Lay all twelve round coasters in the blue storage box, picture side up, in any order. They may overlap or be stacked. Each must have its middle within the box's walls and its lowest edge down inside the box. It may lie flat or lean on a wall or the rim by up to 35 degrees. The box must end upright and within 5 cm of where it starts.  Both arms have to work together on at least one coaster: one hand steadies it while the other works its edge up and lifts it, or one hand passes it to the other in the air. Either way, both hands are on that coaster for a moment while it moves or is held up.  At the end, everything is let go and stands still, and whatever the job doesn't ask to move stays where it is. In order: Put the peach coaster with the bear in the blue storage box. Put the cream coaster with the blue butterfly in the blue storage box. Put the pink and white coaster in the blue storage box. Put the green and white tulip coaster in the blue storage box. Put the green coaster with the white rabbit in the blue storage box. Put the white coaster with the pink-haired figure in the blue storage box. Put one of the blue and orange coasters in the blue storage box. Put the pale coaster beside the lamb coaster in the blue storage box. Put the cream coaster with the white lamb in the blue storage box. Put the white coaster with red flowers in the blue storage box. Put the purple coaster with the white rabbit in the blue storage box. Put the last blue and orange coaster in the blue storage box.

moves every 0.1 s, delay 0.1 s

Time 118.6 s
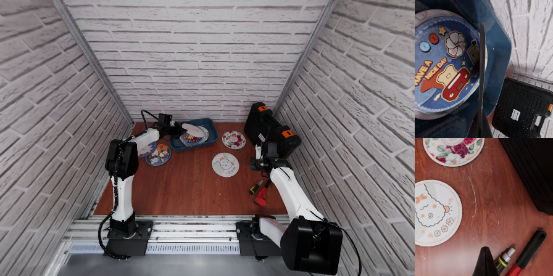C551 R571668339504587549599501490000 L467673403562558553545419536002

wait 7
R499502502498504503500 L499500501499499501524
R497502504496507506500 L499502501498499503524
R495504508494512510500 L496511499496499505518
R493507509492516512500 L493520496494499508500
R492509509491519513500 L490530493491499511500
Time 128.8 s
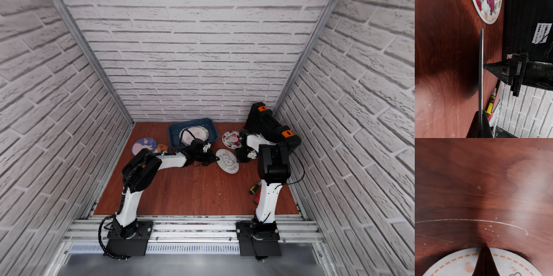C551 R557700358490600498515499401000 L521684353586548516548412506002

R526469485 L495491498499499498500
R531460485502497500500 L490479497
R531452488505495499500 L485468496500499498498
R521446499511488497500 L480449496
R513446507515483495500 L478437496
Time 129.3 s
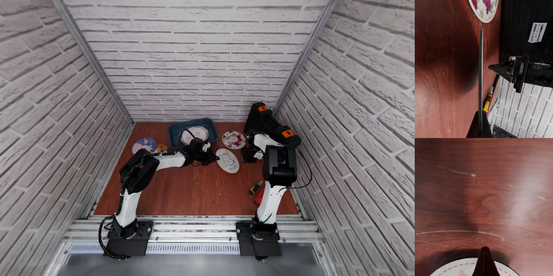C551 R566695354490599497515499401000 L521679352587547516547412507002

R508442518520477491500 L473434502499497499498
R506438527524474488500 L470436509499495501498
R505431534528472485500 L464444523499491502498
R503426538530470483500 L458453533499489503498
R501425541531469481500 L449463542499486504498
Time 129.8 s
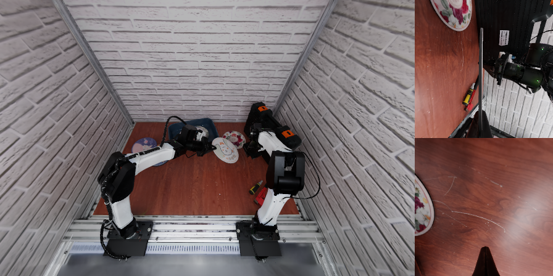C551 R568681360498599514540513410000 L513653356587544521544410507002

R501426543531469479500 L443469546499484505498
R500437549529470477500 L440475546498483505498
R499446554528470476500 L439478546499483505498
R497458562526470474500 L439490547498483506498
R496468567524470473500 L439503549496483507498
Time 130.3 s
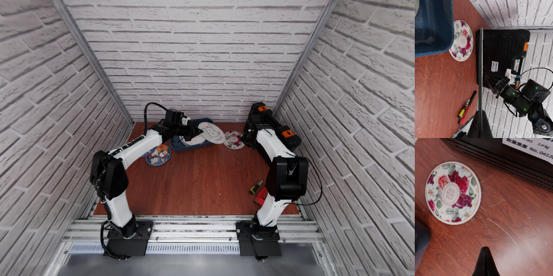C551 R567667374508591540574522436000 L493640375580546538544411516002

R495480571522473472500 L439520550493483508498
R494485571521475473500 L439536551491483508498
R495489572519480477500 L445549545490485508498
R495490574519485482500 L451551540491487507498
R497496575517490488500 L468554531493490506498
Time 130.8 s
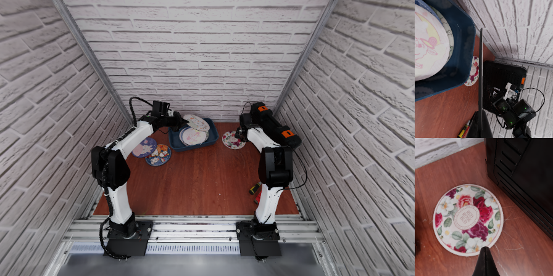C551 R563674396516582555594505465000 L472644394569552550544415529002

R498503572515494492500 L481556526496493505498
R499506568513496495500 L493559520498495503498
R500506563511498497500 L499563518499496502498
R501498552511499498500 L501559514499497502498
R502490542510499498500 L502551512500497502498
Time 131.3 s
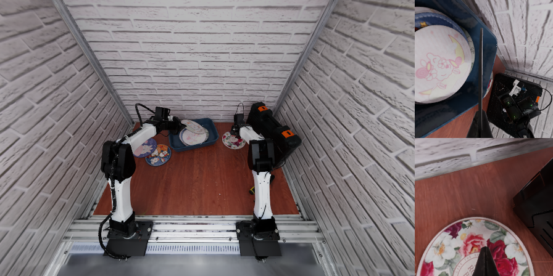C551 R562690419517577561596500472000 L467662402564557552545418536002

R502480526508499498500 L501533508
R503473518508500498500 L498519505
R503470511507500499500 L495513504
R503470509507500499500 L494514503499497501498
R503471509507500499500 L493515501498497501498
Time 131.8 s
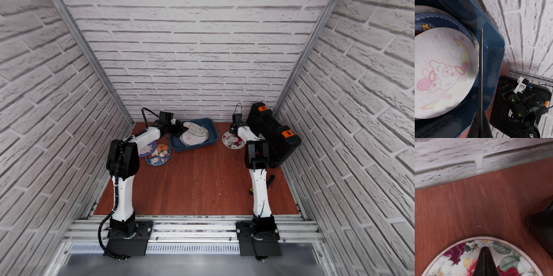C551 R561694426517576563596500473000 L469669404564556553545417534002

R502471509507500499500 L493516501497497501498
R502471509507500499500 L494515501497498501498
R501472509506500499500 L495511501
R501475507506500500500 L497508501
R501479505505500500500 L498504500
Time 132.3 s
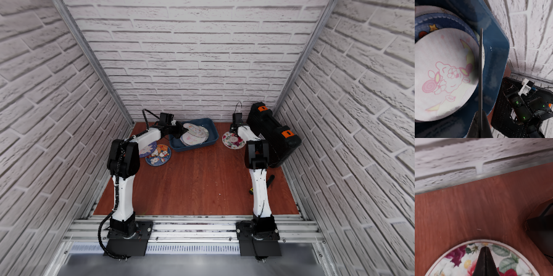C551 R561691427518574564596500473000 L469672404563558552545418536002

R500486502
R500493501
hold
R500505498
R500506498
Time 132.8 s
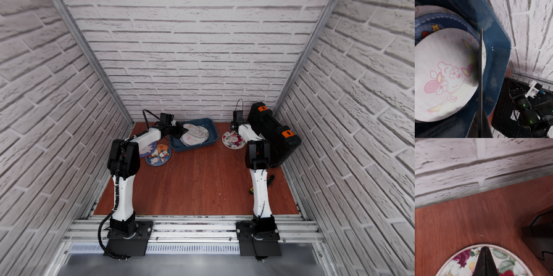C551 R561685428518571568596501473000 L468673404562558552545419536002

R500506498
R500504498
R500504499
R500503499
hold
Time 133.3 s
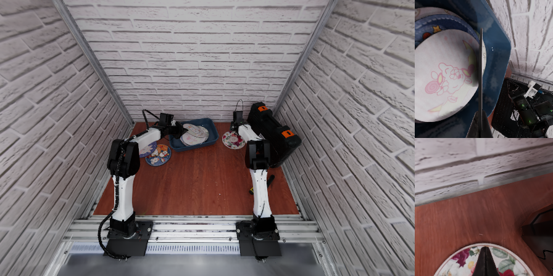C551 R561686428518572567596501473000 L468673404562558552545419536002

hold
R500503501499500500540 L501501499499500501524
R499504503499500500540 L500503499498500503524
R500505504499500500530 L497513497496500505518
R499507506499500500505 L494522495494500508500
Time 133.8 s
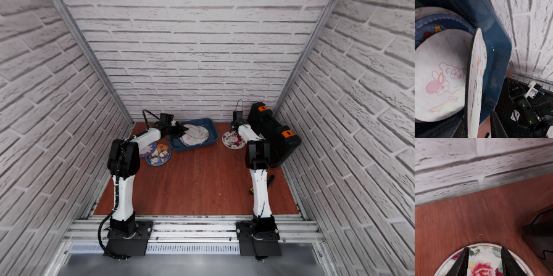C551 R561686428518571568596501473040 L468674403562559552546419537024

R500512505 L492529494493500510500
R500520504497500500500 L490532493492500512500
R500528503495500500500 L490526493491500514500
R500531502495500500500 L491519494490500516500
R500530502495500500500 L489502493491501515500
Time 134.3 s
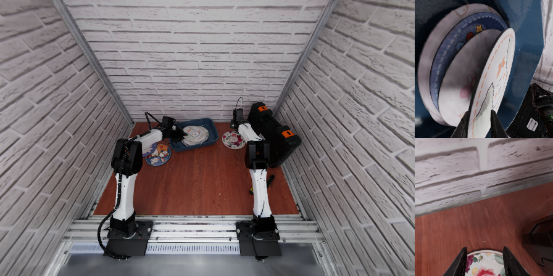C551 R561683431518569570596502474043 L465686401554571545554430546024

R500527502495500500500 L486491489491501514500
R500525504496500500500 L486478484492501511500
R501525504496500500500 L485469482493501508500
R501527502495500500500 L487461483495501506500
R501528501495500500500 L491451485498501504500
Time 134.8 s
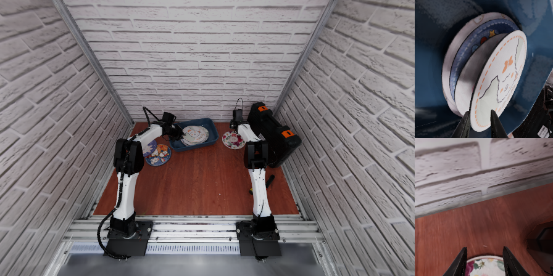C551 R561685433518569570596502474043 L461684399546581537562441552024

R501527500495500500500 L492446489
R501526499495500500500 L493446491
R501523499495500500500 L494455492
R501522499495500500500 L495466493
R501522498495500500500 L495474493
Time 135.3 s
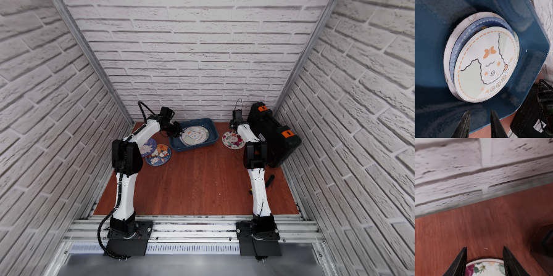C551 R561687434518569570596502474043 L460675397545582535563443553025

R502523497495500500500 L496475495
R502522496495500500500 L496475497503500501500
R501515497497500500500 L496474497504500501500
R501505499 L497475499504500501500
R501497502 L498480500503500500500
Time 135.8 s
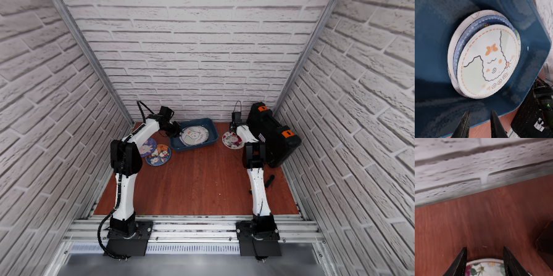C551 R561693433518573566596500474043 L459672395544583534564444553025

R501496502 L499490500
R501496502 L499502499
R500496502 L500508498
R500496502 L500508499
R499496502 L501507499
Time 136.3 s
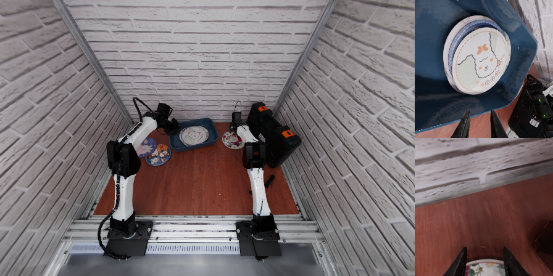C551 R561693433518573566596500473043 L459666396544582537564442551025

R499496501 L501507499
R499497501 L501507500
R499498500 L501507499
R499498500 L500507500
L501506500
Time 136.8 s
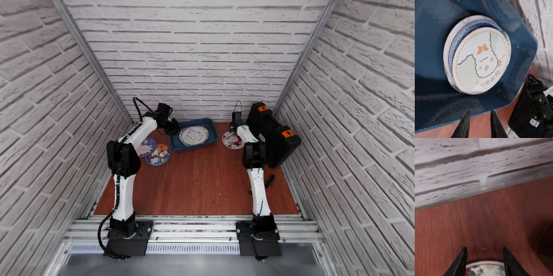C551 R561693433518572567596501473043 L458667396544582537564443551025

L501505500
L500505500
L500505500
L500503501
L501502502
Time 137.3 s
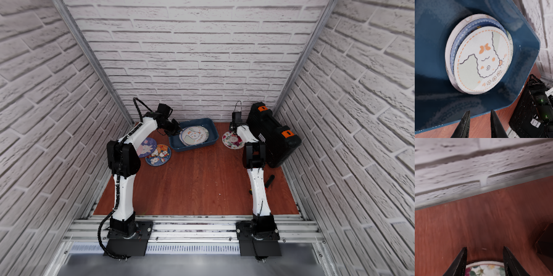C551 R561693433518572567596501473043 L458667395544582536564443552025

L501502501
L500502501
hold
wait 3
R500506500
R500513500
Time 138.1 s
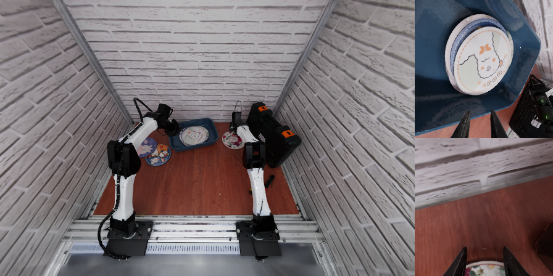C551 R561693433518572567596501473043 L458668395544582536564443552025

R500516500
R500517502
R500516504
R499517505
R499518504
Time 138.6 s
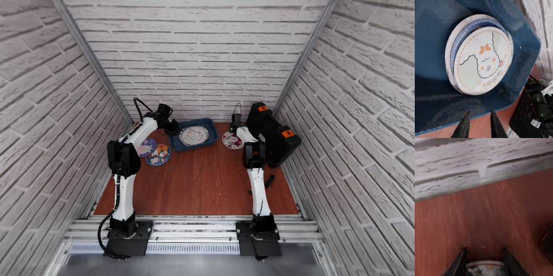C551 R561697432518573566596501473043 L458668395544582536564443552025

R500522503
R500521502
R500519502
R500520501
R500521500
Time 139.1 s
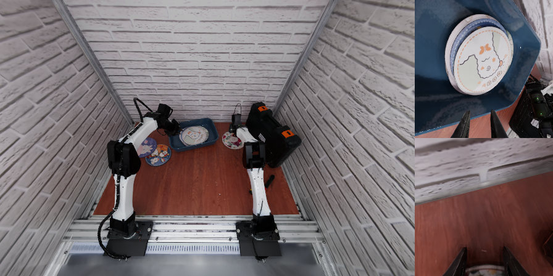C551 R561697433518571568596501473043 L458668395544582536564443552025

R499520495 L505500499501500500500
R498515492 L511499498502501500500
R496513485497500500500 L518499495
R494513478495500500500 L523495493503501499500
R493513471493500500500 L528492491504502498500
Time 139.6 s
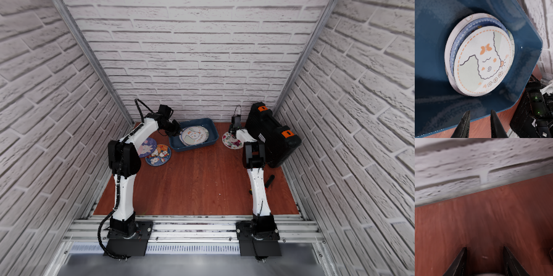C551 R561699434518567572596502474043 L460670395544582536564443552025

R493513467492500500500 L528488490505502498500
R492514465491501500500 L526480492507501497500
R490513464491501501500 L525473494509500497500
R489514464491501500500 L525468493509500496500
R488514462491501500500 L526466493510501496500
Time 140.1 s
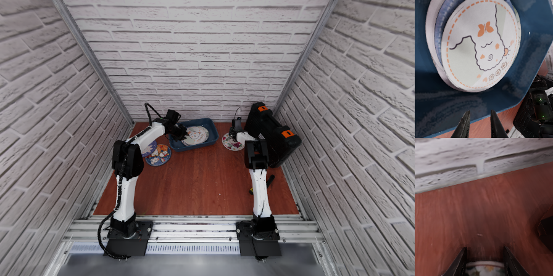C551 R561699427518567572596502474043 L470675391545582534566443550025

R488514463492501500500 L526468492509501496500
R488514462492500500500 L525470491509501496500
R488514463491500500500 L525472490508500496500
R488514463491500500500 L524472489508500496500
R488514462491501500500 L524471490509500495500
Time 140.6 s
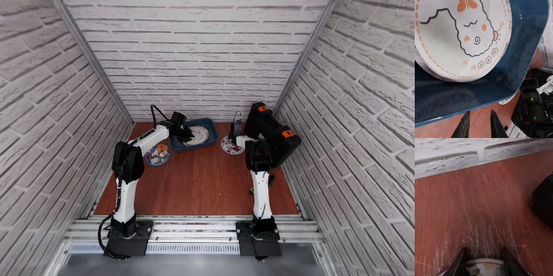C551 R559699419518566573596502474043 L479673387548580537566440546025

R489514461491501500500 L524470490509500495500
R489514461491501500500 L523471490509500495500
R489514462491501500500 L523471490508500495500
R490514462491500500500 L523473489508501495500
R490515461491500500500 L523474489508501495500
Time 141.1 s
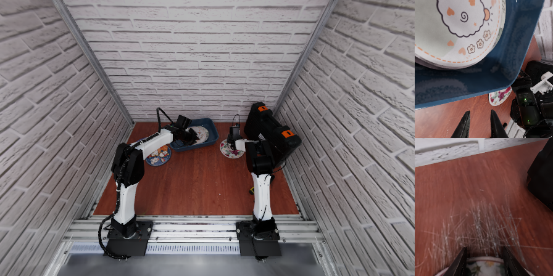C551 R556698410518566573596502473043 L487673382550577538565437542025

R490514461491500500500 L522476489507500495500
R490515461491501500500 L522477489507500495500
R490515461491501500500 L522478489507500494500
R490515461491501500500 L521479489507500494500
R490515460491501500500 L521480489507500494500
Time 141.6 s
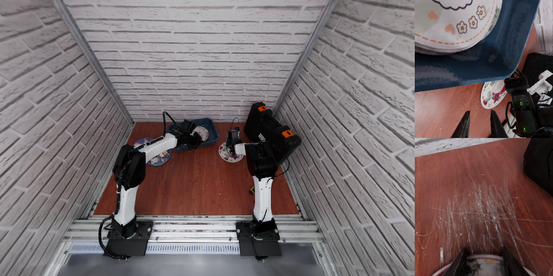C551 R553698402518566573596502474043 L495676377553576538564435540025

R491515460491501500500 L521480490507500494500
R492515461491501501500 L521480489507501494500
R492514463491501501500 L521480489507501494500
R494512467491501501500 L521481489507500494500
R495510470491501500500 L521481489506500494500
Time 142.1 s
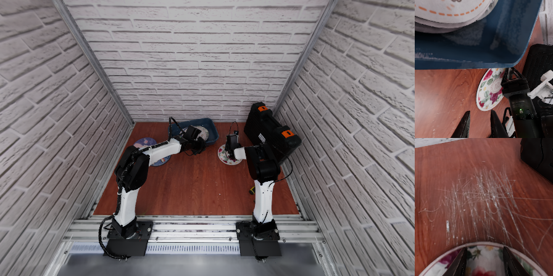C551 R551698394518566573597502474043 L502680371555574538564433538025

R497503476490501500500 L520482488506500494500
R498496481490501500500 L520483488506500494500
R500490486488501501500 L519485487506500494500
R502484492487501502500 L519484487506500494500
R505484496483502505500 L519484488506501494500
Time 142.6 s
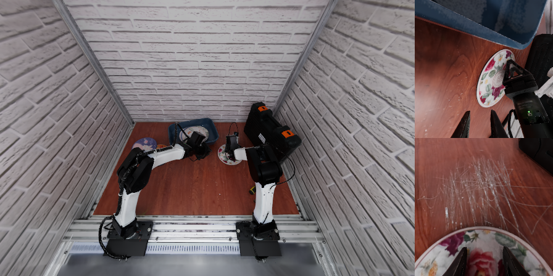C551 R550698389518571568596500474043 L508684365557573538563431537025

R507485498481503507500 L519484488505501494500
R512489497478505509500 L518485488505500493500
R515500490474506510500 L518488488505500494500
R514511478468506511500 L517491487504500494500
R514514469465506512500 L517490489504500494500
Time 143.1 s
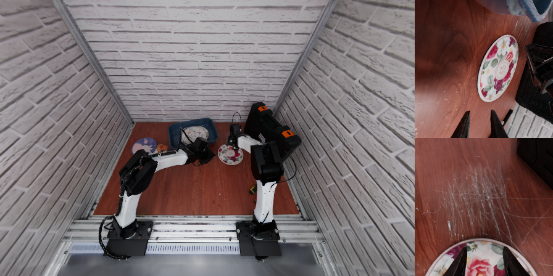C551 R554692394513583554595504470043 L514687359560571537562429535025

R513507463465508513500 L515493490504500494500
R512499460466509513500 L514496490504500495500
R510494456467510514500 L513500491503500496500
R508493452467510514500 L513502492503500496500
R506498451469510513500 L512505493503500497500
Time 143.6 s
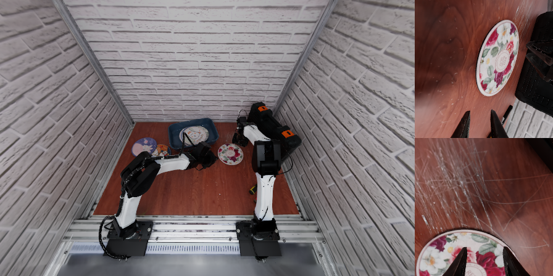C551 R560693391505596526592506461043 L518689355563568537560427533025

R503502453472509512500 L510510494502500497500
R500506460477507509500 L508511494
R498507467482505507500 L507507496
R497502477488504505500 L506502497
R497498484492503503500 L506498499
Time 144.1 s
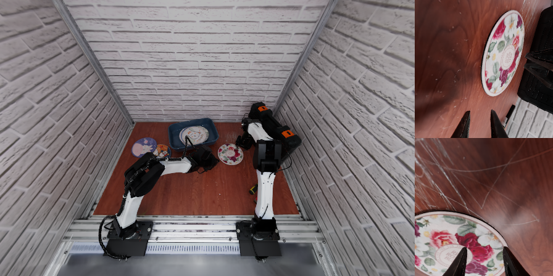C551 R563695380493600500587506451043 L520693352565566538558425532025

R498495487494503502500 L505497499
R499495489494502501500 L504498498
R499495489495502501500 L503498498
R500495490495502501500 L503499498
R500496491495502500500 L503499498
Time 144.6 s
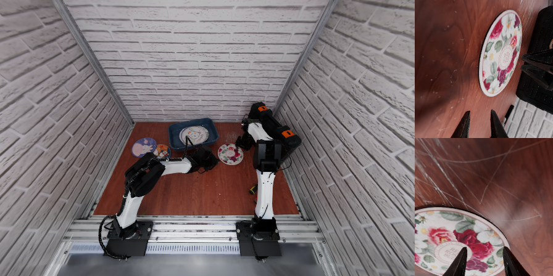C551 R562695378491600497586506450043 L521693353565565538557424531025

R500497493497501500500 L502499498
R500498496 L500500499
R500501497
R500501498
hold
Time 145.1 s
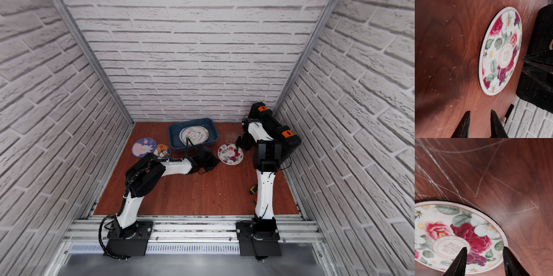C551 R562694377491599494586505449043 L521693352565565539557424531025

L500498501
L500498501
hold
hold
hold
R500498502
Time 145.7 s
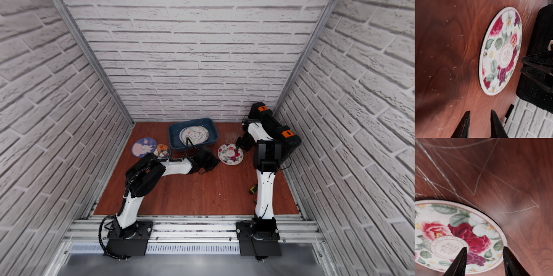C551 R562695376491599493586504449043 L521693352565565539557424531025

R500498502
R503495505501494500460 L502499504500498500500
R505491509502488501460 L505499507500495500500
R508489514503481501478 L507498511500492500500
R510491514503477502500 L510498513500491500500
R510501508501477501500 L510500512499490501500
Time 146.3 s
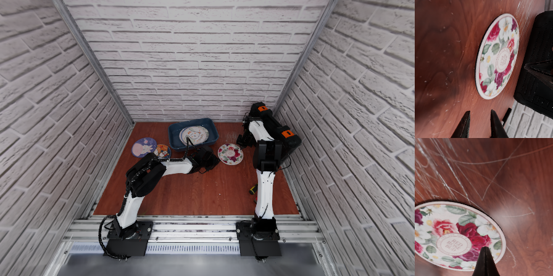C551 R563691380491600497590507458000 L522692354564564542555423533025

R508508503499478501500 L509503511499490501500
R505513501499482501500 L507504509499491501500
R503514502499486501500 L504504507499492502500
R502510502500491501500 L502504504499495502500
R501507503500494501500 L502503502499497501500
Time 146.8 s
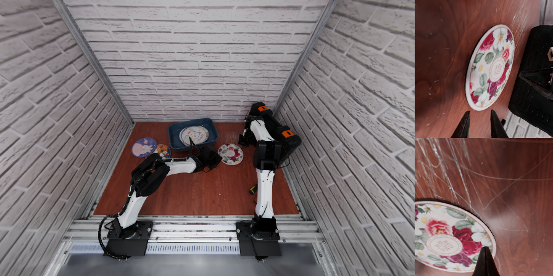C551 R566693382491599496597508477000 L525692358559564549552423538025

R501505503500496501500 L502503501
R500505503 L502503500
R500504503 L502503500
R500503503 L502502499
R500502502
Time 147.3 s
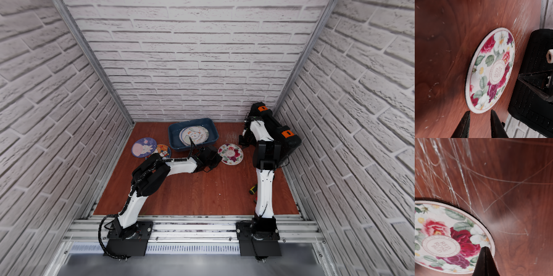C551 R566694382491599495598508480000 L525692359558565549551424540025

hold
hold
hold
hold
R500506499 L499507501
R501513499 L498514501500499500500
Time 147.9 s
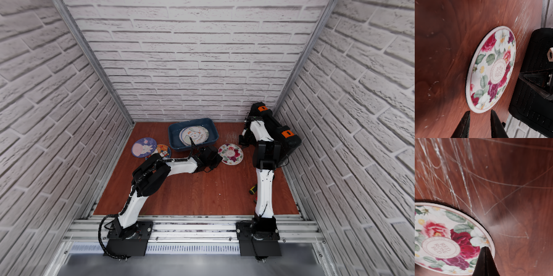C551 R566694382490599495598509481000 L526693358558565549551424540025

R501516499 L499518501
R501518498 L499518502
R500516500 L499515501
R500514501 L499513501
R500514500 L498510500
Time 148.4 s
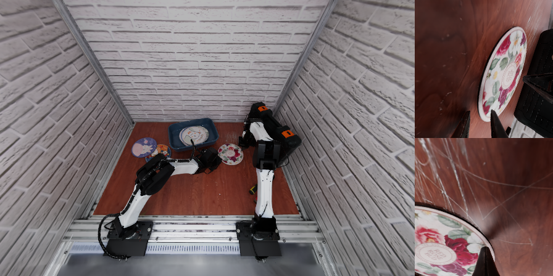C551 R566698382490599494598509481000 L526699358557566549552425541025

R500516498 L497510499
R500519496 L496510498
R501520497 L495510498
R501521495 L495510497
R501523495 L494510497
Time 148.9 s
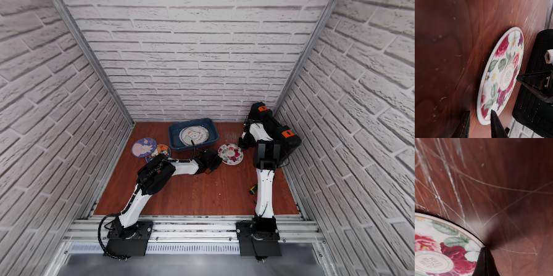C551 R566700382489599496598510481000 L527699359558564550550423540025

R501522495 L496510498
R501522495 L497510499
R501522495 L500510501
R501522495 L502510503
R501521495 L504509505498500503500
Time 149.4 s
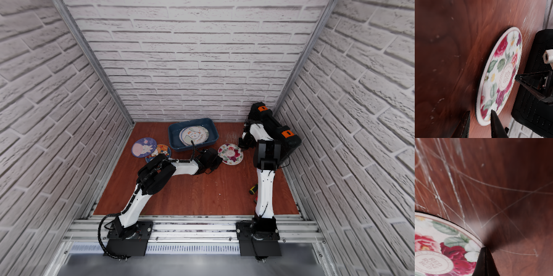C551 R566701382489599497598510481000 L527699360559563551549422539025

R501521495 L505509505498500503500
R501521495 L505508505497500504500
R501521495 L506507506497500504500
R501521495 L507506507497500503500
R500521495 L508504507498500503500
